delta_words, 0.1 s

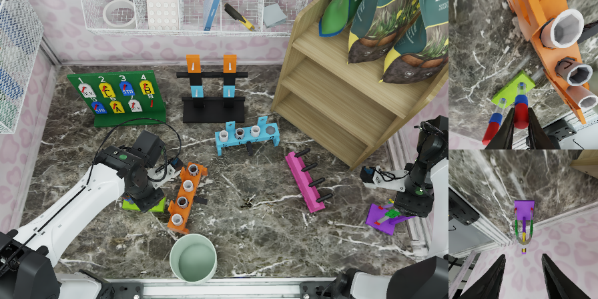R 436 720 185, 23 96 -14, 45 2 89, 56. L -192 804 217, 1 100 1, 66 1 -75, 17. Camera 896, 0 91 40, 100 -1 0

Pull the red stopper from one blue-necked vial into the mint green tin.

R left 29 up 7 away 1 tipaway 5 cw 2 tipleft 8 close 5 L left 4 up 29 near 10 tipnear 2 tipleft 1 close 17
